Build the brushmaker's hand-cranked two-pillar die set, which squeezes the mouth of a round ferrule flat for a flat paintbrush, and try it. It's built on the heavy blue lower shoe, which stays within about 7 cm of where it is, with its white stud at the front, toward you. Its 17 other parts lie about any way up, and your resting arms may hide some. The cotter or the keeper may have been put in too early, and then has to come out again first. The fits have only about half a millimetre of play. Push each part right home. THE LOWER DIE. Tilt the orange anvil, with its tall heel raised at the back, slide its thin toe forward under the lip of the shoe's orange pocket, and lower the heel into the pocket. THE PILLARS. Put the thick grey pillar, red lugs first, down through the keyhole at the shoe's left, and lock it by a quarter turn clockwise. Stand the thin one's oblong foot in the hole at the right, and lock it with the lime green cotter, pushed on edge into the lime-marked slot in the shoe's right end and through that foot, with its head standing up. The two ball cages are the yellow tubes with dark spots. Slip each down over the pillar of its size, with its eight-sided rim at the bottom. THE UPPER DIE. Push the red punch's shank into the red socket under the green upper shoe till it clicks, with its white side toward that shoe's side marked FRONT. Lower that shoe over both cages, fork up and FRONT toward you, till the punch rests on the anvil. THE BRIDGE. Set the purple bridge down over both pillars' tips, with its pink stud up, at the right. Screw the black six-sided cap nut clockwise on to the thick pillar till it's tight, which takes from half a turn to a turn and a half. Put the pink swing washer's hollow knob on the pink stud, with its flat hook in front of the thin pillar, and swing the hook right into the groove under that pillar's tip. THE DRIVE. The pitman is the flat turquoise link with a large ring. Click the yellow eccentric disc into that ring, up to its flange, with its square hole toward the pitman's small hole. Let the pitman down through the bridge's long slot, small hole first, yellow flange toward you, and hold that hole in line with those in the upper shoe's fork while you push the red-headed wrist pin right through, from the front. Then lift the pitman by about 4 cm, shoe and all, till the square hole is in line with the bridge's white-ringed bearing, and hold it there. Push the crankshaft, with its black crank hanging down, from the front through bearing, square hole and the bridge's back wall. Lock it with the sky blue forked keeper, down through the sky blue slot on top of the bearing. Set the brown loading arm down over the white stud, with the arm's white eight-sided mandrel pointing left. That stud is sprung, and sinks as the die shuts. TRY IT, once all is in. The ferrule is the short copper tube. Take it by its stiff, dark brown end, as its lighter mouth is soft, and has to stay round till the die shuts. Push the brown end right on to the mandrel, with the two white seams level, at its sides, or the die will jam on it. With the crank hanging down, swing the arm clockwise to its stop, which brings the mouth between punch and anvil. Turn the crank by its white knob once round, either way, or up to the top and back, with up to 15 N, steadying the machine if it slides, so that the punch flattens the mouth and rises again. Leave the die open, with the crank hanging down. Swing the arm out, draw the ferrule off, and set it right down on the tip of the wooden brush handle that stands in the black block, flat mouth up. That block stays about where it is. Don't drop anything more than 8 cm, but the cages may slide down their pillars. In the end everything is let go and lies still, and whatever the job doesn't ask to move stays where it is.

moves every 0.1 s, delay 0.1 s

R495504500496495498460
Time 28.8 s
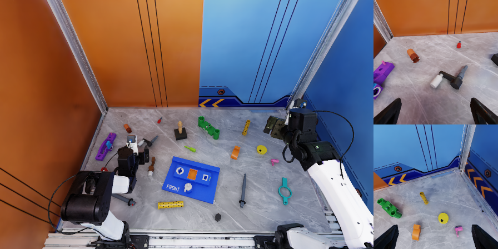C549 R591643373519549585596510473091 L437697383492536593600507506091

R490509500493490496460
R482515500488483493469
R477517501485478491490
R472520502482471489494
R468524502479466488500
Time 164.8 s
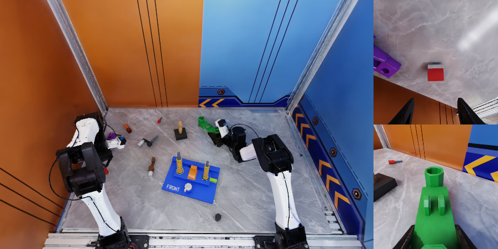C549 R534714422438526574576500564046 L404699363485598484565498424057

L505502499483495520500
L503501500486496518500
L502502499488498514500
L502503499490499511500
L500503497492499508500
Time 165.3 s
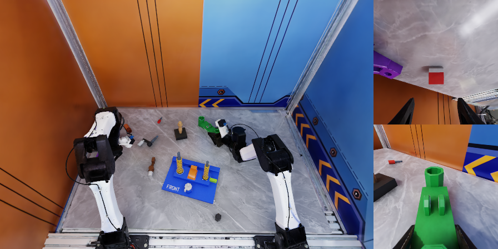C549 R534714422438526574576500564046 L408700367469591472567499425057

L498502495493499506500
L497502494494499505500
L497502495494499505500
L497503495494499504500
L497503495494500504500
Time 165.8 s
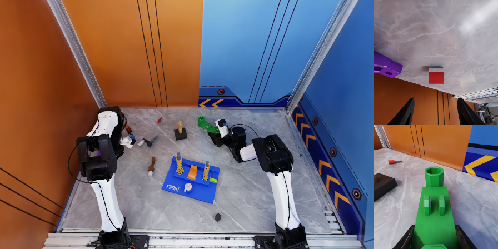C549 R534714422438526574576500564046 L408700367467589470567500426057

L498503496495500503500
L499501497497500502500
hold
hold
hold
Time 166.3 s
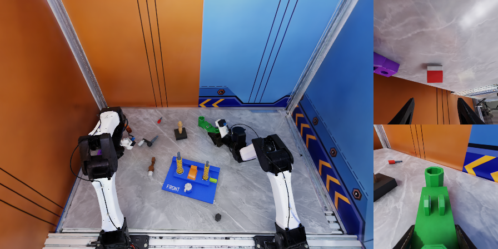C549 R534714422438526574576500564046 L408701366464587466567499426057

hold
hold
L496505502504502498500
L491509503508504496500
L485517497509504495500
L479519494511504495500
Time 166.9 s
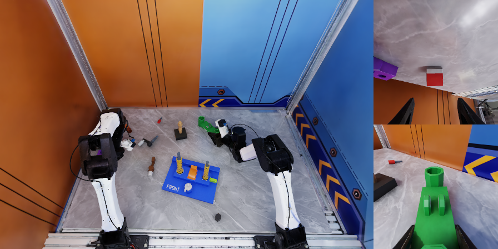C549 R534714422438526574576500564046 L407704365464587466566498425057

L480517495511502496500
L484518497510502497500
L490517501508502498500
L493515502507502498500
L494511502506502498500
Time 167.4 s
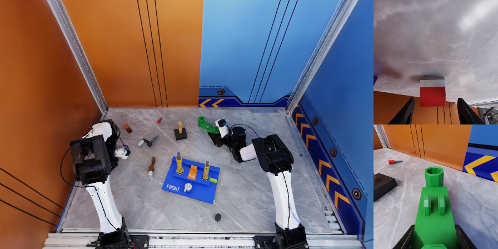C549 R534714422438526574576500564046 L401713359467589468566497425057

L495509499505501498500
L496505500505501498500
L498502502505501499500
L499498504505501499500
L499497504505501499500
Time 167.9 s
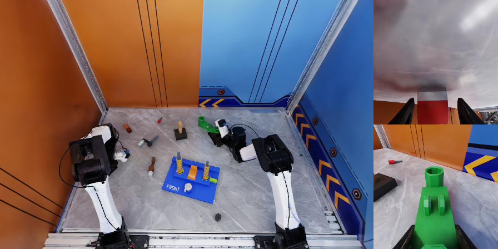C549 R534714422438526574576500564046 L399716358468589469566498425057

L499497503504501499500
L500497503504501499500
L500496502504501499500
L500496502503500499500
L499498502
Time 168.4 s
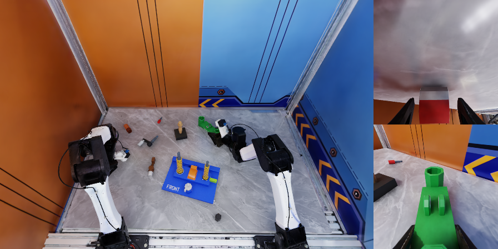C549 R534714422438526574576500564046 L399716358468590471565499424057

hold
hold
hold
hold
L500501500500500500460
